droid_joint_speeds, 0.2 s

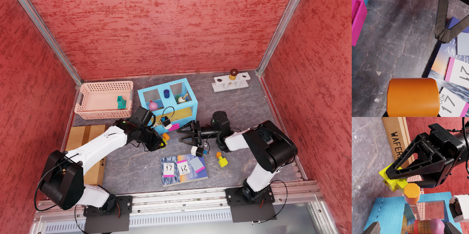R joints 25 99 29 56 -64 -89, 249 -25 135, 2 99 -12, 20 12 97, 60. L joints -34 85 56 -38 25 17, 232 63 104, 6 -54 -84, -84 -48 25, 27. Camera -119 4 887, 53 -1 -85, -6 -100 -2

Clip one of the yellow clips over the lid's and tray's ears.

[0.00, 0.00, -0.01, 0.00, 0.00, 0.00, 0.31, 0.00, 0.00, 0.00, 0.00, 0.00, 0.00, 0.81]
